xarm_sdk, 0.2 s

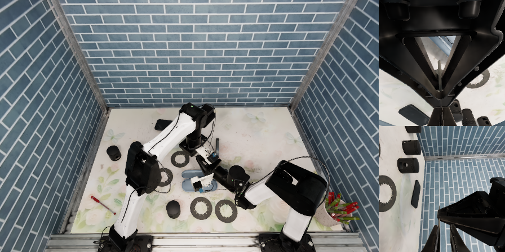R 297 18 156, 68 73 0, 0 1 100, 16. L 321 45 161, -1 1 -100, -74 67 1, 2. Camera -130 62 889, 64 0 -77, -1 -100 0
right.set_servo_cartesian([297.1, 17.6, 155.8, 90.3, 0.1, 137.1])
right.set_gripper_position(146)
left.set_servo_cartesian([321.2, 44.8, 161.0, 179.3, 0.3, -132.5])
left.set_gripper_position(15)

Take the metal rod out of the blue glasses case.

right.set_servo_cartesian([296.1, 17.5, 153.1, 90.8, 0.2, 137.3])
right.set_gripper_position(152)
left.set_servo_cartesian([321.2, 44.8, 161.0, 179.3, 0.2, -132.6])
left.set_gripper_position(0)
